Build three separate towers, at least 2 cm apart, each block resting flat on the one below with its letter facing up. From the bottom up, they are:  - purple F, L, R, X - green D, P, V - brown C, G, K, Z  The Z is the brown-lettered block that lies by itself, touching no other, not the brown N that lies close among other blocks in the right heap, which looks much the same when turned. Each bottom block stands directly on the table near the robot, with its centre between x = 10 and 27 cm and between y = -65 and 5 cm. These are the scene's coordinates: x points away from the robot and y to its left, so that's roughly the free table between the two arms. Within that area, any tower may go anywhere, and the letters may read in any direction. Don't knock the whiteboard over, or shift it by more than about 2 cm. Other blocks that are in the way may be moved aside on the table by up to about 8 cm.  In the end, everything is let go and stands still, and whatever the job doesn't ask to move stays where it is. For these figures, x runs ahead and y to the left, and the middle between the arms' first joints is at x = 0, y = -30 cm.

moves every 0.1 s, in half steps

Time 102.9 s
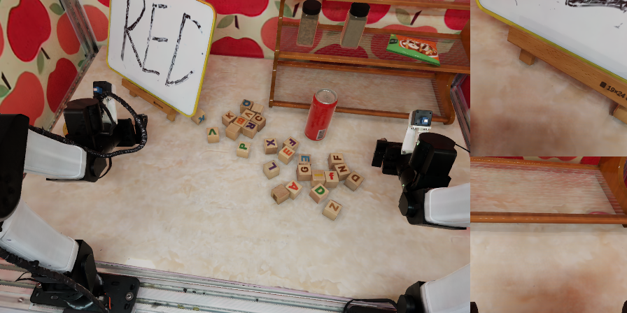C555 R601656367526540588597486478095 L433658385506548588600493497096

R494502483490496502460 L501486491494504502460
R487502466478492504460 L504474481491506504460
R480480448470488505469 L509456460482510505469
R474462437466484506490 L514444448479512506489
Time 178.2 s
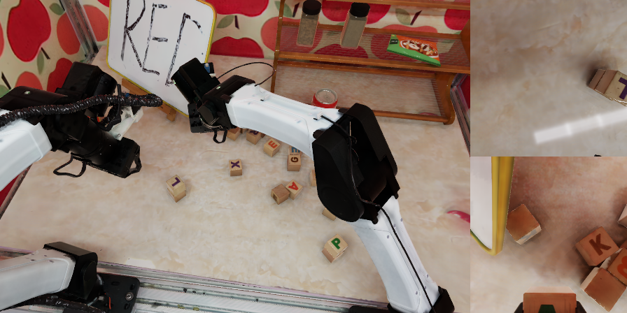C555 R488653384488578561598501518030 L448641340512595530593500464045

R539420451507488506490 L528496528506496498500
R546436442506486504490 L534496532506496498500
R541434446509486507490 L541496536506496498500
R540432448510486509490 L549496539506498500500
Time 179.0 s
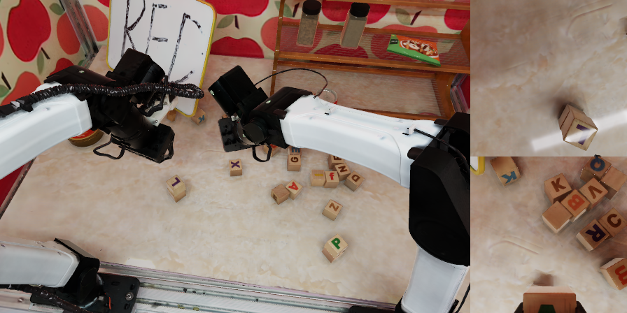C555 R505644363483580558596499529030 L464641350514595529591499459045

R531464458507490508490 L548500537
R532468456507490506490 L548500537506500500500
R537472452507488506490 L553502538504502500500
R551476436504486505490 L566502545503504501500
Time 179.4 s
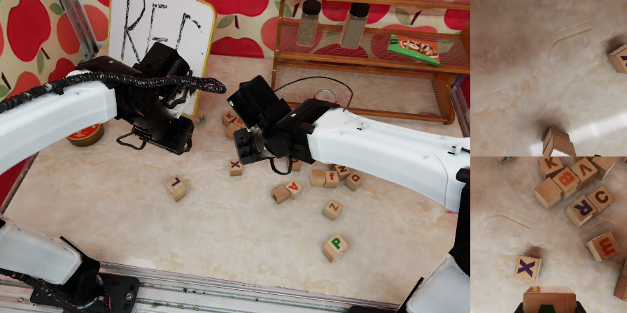C555 R513643355481580556594499533030 L473642355515595529590499457045

R537472452507490506490 L552504536
R535472452507490506490 L548506535504502500500
R540480446503488503490 L550506535503502501500
R553488431503486501490 L564508544503504501500
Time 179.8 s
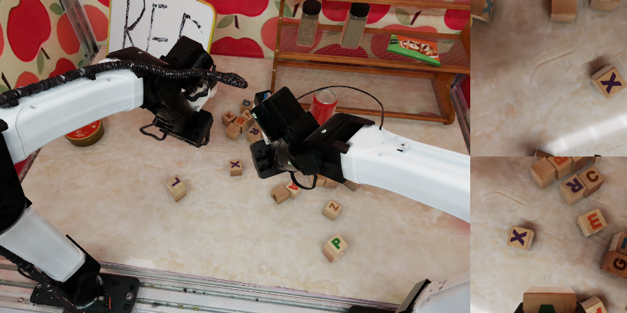C555 R519640347478580556593499537030 L482642360516595528588499453045

R540486446503488501490 L551508534
R543488445501490502490 L549512533503502501500
R546496442500488500490 L551514534503502501500
R560502426497488499490 L563516542503504501500
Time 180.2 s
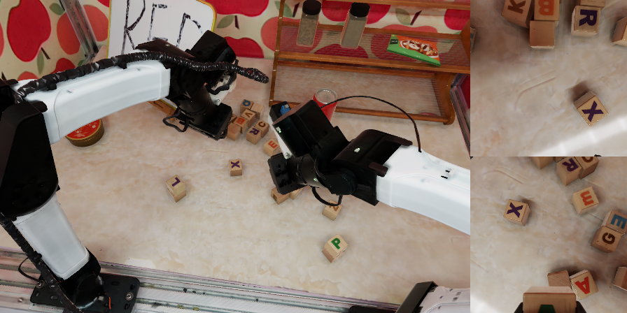C555 R527639338475580555591499542030 L491644365517594528587499451045

R546498442499490498490 L548516531
R544498442499490498490 L546518532501502502500
R549506437497488497490 L548520535503502501500
R561512423494486496490 L559524542503504501500
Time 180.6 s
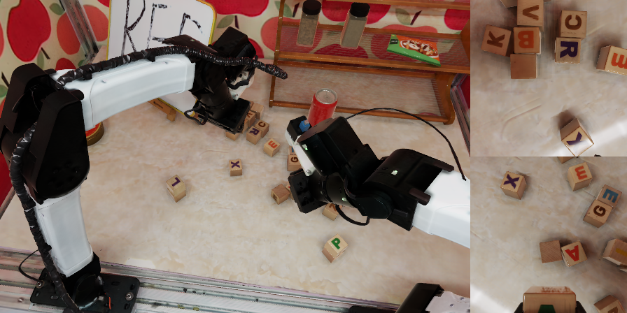C555 R534638329474580553589499546030 L500645371518594528585499448045

R549508438497488497490 L545526528
R548510439497488497490 L538528526501502502500
R550516434494488496490 L536528527503502501500
R560518422494486496490 L541532534504504499500
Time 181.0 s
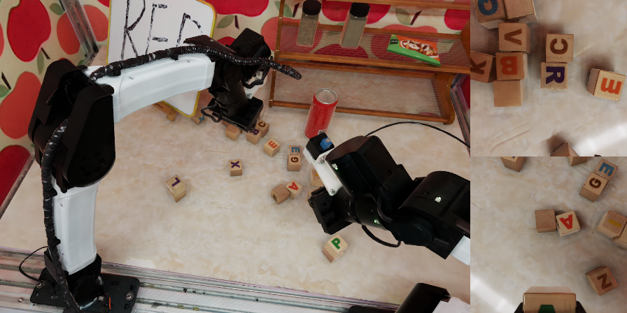C555 R542638321472581552587499550030 L507649375519594528584499446045

R549514437497488497490 L534530528
R549518437495488498490 L525532521
R551522431494486496490 L520534518
R556522427494486496490 L518534519503504501500
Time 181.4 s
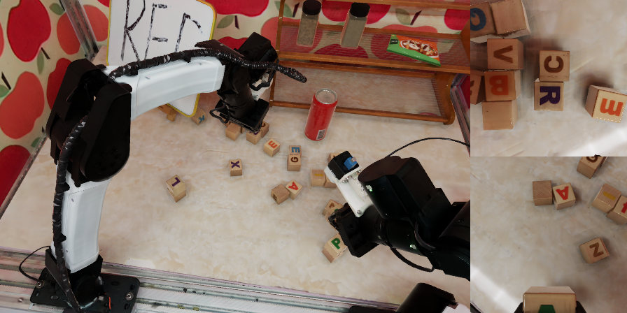C555 R550639312470581550585498553030 L510653378519594528584499446045

R540520442495488498490 L515530516
R534520449497488499490 L511528511
R527522453497486499490 L507524506501504502500
R527520453501486502490 L504524505
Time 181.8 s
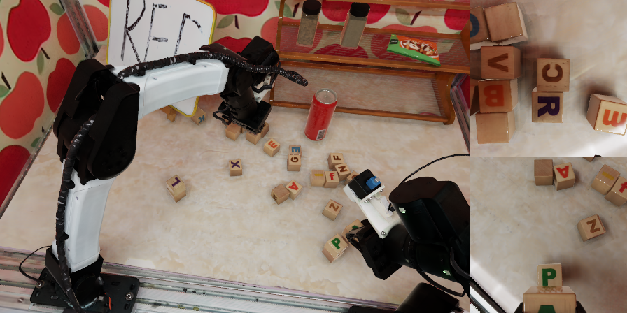C555 R555639305467580550582498557030 L511655379519594528584499445045

R520514462501488502490 L503526503
R510524477501488504490 L503524501
R502528489504490505490 L500524500
R499528496504492505490 L500522500
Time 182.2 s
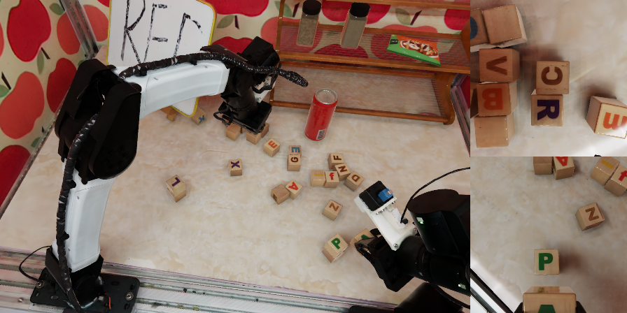C555 R559641302466579550581499558030 L511656379519594529584499445045

R491522499504492505490 L500522500
R489516504503494503490 L499522498
R490516508503498503490 L499520498
R489516511 L497516497
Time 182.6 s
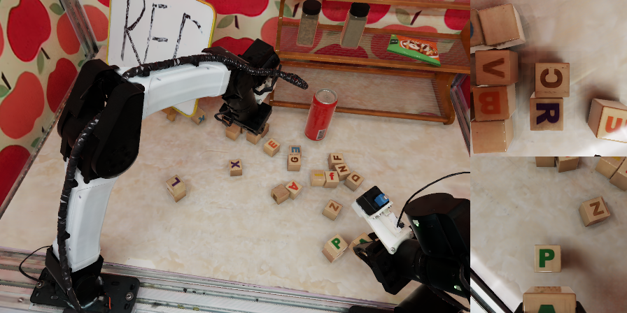C555 R559644302466580549581499559030 L511658379519594528583500444045

R492512512 L497510497
R491508510 L497506497
R490502508 L499502498
R492504507
